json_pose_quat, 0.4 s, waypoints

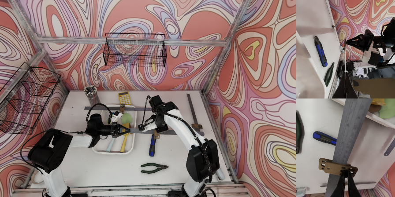R 332 -160 162, 17 6 -98, 95 27 18, 8. L 320 9 153, 0 -100 -8, -18 -8 98, 1. Camera -77 -74 910, 64 -4 -76, -3 -100 3
{"right": {"position": [0.332, -0.160, 0.162], "rotation": [0.051, 0.601, 0.794, 0.078], "gripper": 0.008}, "left": {"position": [0.320, 0.009, 0.153], "rotation": [0.676, 0.732, -0.066, 0.058], "gripper": 0.001}}

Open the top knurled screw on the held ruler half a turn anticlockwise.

{"right": {"position": [0.332, -0.160, 0.166], "rotation": [0.050, 0.601, 0.794, 0.078], "gripper": 0.023}, "left": {"position": [0.319, 0.009, 0.154], "rotation": [0.676, 0.731, -0.072, 0.061], "gripper": 0.000}}
